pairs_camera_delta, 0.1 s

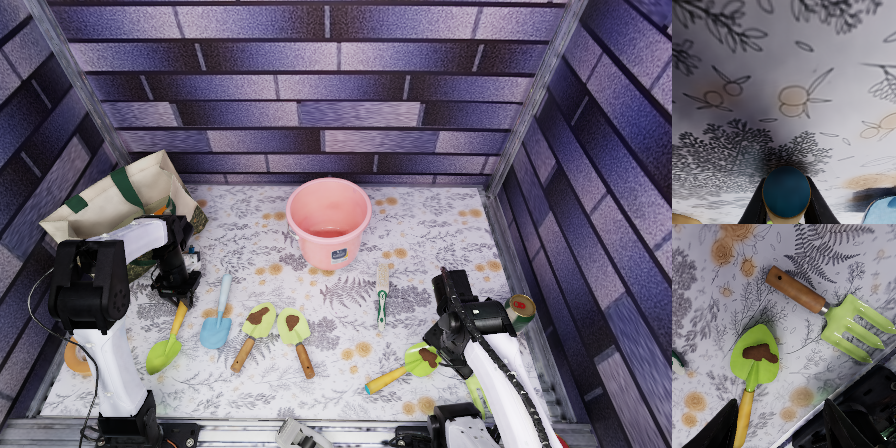R 235 263 764, 16 48 86, 66 60 -46, 60. L -388 205 954, -1 81 58, 100 6 -6, 24. Camera 881, 0 -64 -77

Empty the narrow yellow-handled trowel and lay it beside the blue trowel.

R: position x=+0 y=+0 z=+0 | L: position x=+1 y=-2 z=+1 rotation rx=+0.4 ry=+0.2 rz=-0.1 grip=-24
